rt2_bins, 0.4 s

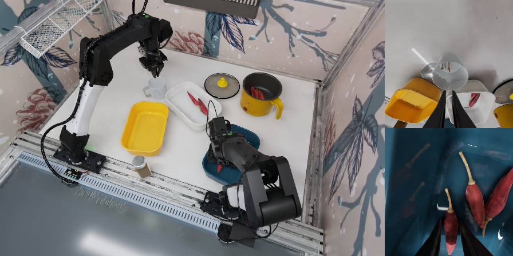R 176 -218 19, 28 3 -96, 10 -99 0, 34. L 423 158 124, -2 0 -100, 80 -60 -2, 12. Camera -252 -246 842, 53 18 -83, 33 -94 0

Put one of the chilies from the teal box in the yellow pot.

0 128 128 128 128 128 126 166 128 128 128 128 128 128 225
